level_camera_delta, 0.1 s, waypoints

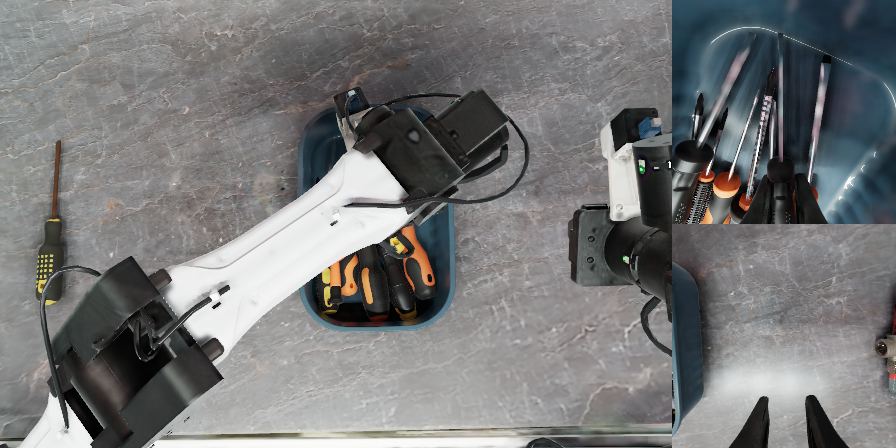R 249 653 98, -6 94 33, 100 5 4, 28. L 49 746 139, -5 100 8, 93 1 36, 17. Camera 777, 0 99 16, 100 0 0

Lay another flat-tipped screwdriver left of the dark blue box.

R500500500500501500499 L500450490506500492483
